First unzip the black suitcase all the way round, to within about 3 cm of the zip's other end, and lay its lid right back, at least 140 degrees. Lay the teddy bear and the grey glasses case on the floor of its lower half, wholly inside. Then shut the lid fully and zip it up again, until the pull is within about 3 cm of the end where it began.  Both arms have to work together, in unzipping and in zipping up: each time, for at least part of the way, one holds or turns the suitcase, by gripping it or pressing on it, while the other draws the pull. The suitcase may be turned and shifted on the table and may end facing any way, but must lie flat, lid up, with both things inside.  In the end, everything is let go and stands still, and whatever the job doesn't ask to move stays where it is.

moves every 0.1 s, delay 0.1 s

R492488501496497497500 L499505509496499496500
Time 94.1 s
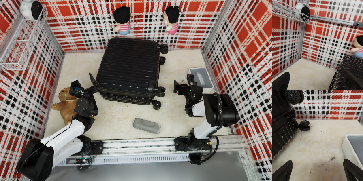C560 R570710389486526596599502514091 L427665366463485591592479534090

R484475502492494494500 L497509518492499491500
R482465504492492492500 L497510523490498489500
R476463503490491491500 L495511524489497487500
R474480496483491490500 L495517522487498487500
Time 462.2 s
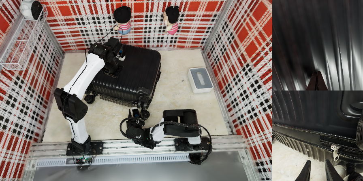C560 R492713340476514596597505523025 L472679376513597520590497456000

R526487498513502493500 L489522488491499508500
R514486498509500495500 L487528485488499510500
R503486498507499497500 L486532482485499511500
R496489497505497496500 L484536480483499512500
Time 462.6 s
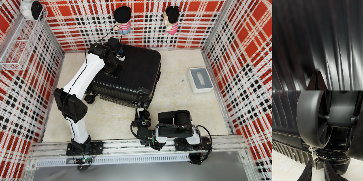C560 R500711341481505598598503519023 L472679376514597521590497456000

R495495496504497494500 L484536479483499512500
R494498496503496493500 L484539478482499513500
R494499496503496492500 L483541476480499514500
R494500497503496492500 L482543475479499515500
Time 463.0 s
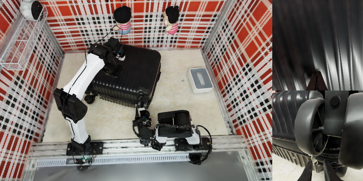C560 R501709341482504598598504518023 L472679376514597521590497456000

R495499497502496494500 L481546473477499515500
R495499497502497496500 L480548472476499516500
R496499498501497498500 L480550471475499517500
R497499499 L480549471476499516500
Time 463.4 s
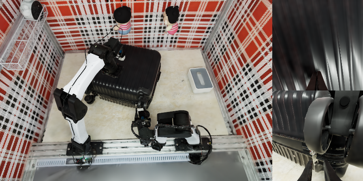C560 R500709340481504598598498519023 L472679376514597521590497456000

R499498500 L480549471476499516500
L480548471476499516500
L480547472476499516500
L480547472476499516500
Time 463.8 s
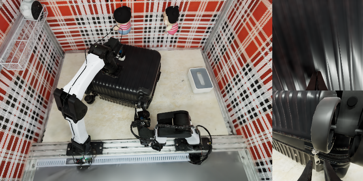C560 R499709340479504598598496521023 L472679376514597521590497456000

L480547472476499516500
R501498500 L480548471476499516500
L480548471476499516500
R501498500 L480548472476499516500
R501498500 L480547472476499516500
R500498500 L480547472476499516500
R500498500 L480547472476499516500
R500498500 L480548471476499516500
R500498500 L480548471476499516500
R500498500 L480548471476499516500
R500498500 L480547472476499516500
R500498500 L480547472476499516500
R500498500 L480547472476499516500
R499498500 L480548471476499516500
R500498500 L480548471476499516500
R500498500 L480548471476499516500
R500498500 L480547472476499516500
R500498500 L480547472476499516500
R500498500 L480547472476499516500
R500498500 L480548471476499516500
R499497504 L480548471476499516500
R498497507 L480548471476499516500
R497497509 L480547472476499516500
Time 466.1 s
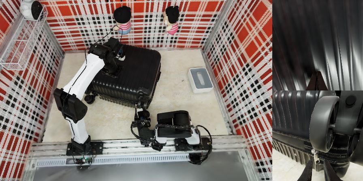C560 R499709340479504598598496521023 L472679376514597521590497456000

R496496509 L480547472476499516500
R495496510 L480547472476499516500
R495497511 L480548471476499516500
R496498510 L480548471476499516500
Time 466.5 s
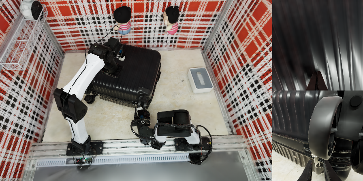C560 R499709342479504598598497521023 L472679376514597521590497456000

R497498508 L480548471476499516500
R497499504 L480547472476499516500
R497499503 L480547472476499516500
R497499503 L480547472476499516500
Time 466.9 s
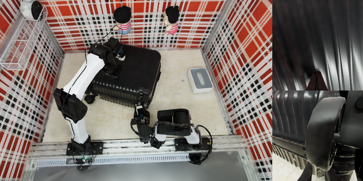C560 R499709344478504598598498522023 L472679376514597521590497456000

R497499503 L480548471476499516500
R498499502 L480548471476499516500
L480548471476499516500
L480547472476499516500
